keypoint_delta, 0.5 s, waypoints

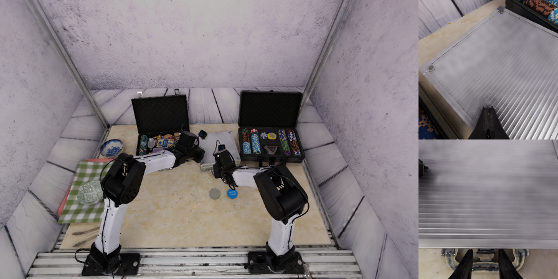R 61 834 541, -11 74 66, 99 0 17, 27. L -37 806 623, 47 64 61, 78 2 -63, 0. Camera 884, 0 76 65, 100 0 0

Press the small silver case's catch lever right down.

R500499497493501498511501500 L497519494494516485494517485
